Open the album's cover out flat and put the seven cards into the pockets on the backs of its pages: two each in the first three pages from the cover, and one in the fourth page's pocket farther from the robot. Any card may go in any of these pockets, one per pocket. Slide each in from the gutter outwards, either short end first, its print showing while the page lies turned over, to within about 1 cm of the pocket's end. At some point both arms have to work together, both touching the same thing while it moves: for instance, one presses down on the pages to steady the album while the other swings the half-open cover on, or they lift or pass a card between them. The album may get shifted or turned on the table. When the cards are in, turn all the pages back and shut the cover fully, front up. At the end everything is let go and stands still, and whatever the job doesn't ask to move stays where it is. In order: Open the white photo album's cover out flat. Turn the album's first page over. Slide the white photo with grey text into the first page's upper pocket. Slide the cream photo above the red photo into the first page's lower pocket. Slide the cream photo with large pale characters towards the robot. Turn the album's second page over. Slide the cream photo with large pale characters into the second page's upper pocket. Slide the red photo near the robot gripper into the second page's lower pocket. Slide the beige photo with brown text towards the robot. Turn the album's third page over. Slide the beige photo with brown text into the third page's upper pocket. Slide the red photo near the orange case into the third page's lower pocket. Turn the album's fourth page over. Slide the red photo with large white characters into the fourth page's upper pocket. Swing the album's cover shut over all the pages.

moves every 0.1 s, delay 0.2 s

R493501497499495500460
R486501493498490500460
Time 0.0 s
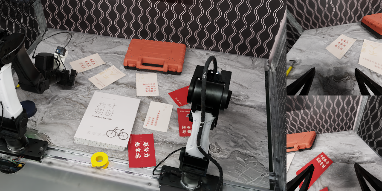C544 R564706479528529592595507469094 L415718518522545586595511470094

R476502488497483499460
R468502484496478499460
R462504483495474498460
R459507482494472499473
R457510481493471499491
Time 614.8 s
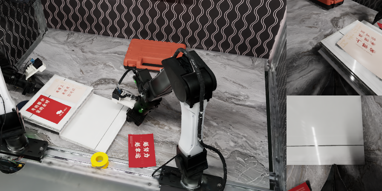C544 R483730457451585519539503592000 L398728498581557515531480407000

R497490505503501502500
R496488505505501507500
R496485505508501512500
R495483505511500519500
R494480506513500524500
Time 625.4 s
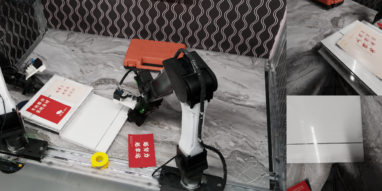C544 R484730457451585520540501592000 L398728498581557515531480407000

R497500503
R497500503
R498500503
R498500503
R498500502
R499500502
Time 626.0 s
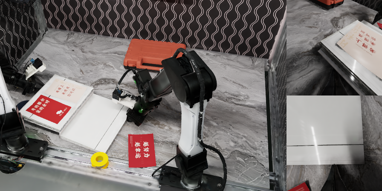C544 R483730458451585520540502592000 L398728498581557515531480407000

hold
hold
R498500502
R498500502
R500500500
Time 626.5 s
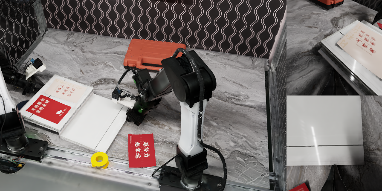C544 R483730458452585519540502592000 L398728498581557515531480407000

hold
R500499500
R501498499
R501497499
R501497499
R502496499
R502495498
R503494498
R503493498
R503493498
R503493499
R503493499
R502493500
R500493502
R498494503502500502500
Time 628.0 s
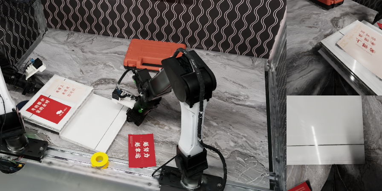C544 R483730457452586518540503592000 L398728498581557515531480407000

R497494505503500502500
R497494506503500502500
R496494506503500502500
R495494507503500502500
R494494507503500502500
R494494507503500502500
R494494507503500502500
R495494507503500502500
R495494507503500502500
R495494507503500502500
R496495505502500502500
R497497503
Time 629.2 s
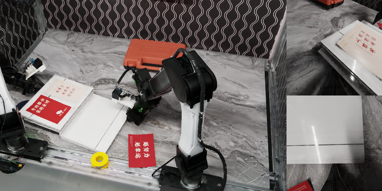C544 R483729458452586519540502592000 L398728498581557515531480407000

R498498503
R498498503
R498498503
R498498502
R498498502
R498498503
R498498502
R498498502
R498498502
R498498502
R498498502
R498498502
R498498502
R498498502
R498498502
R498498502
R498498502
R498498502
R500498501
R502498500
R504498500
R505498499
R506498497
R511501491498500497500
R515507486496500495500
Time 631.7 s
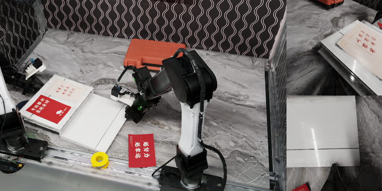C544 R481727460448582523539500592000 L397728498581557515531481407000

R517511484495500494500
R518514483494500494500
R518517481493500494500
R517517480492500494500
R517518479492500493500
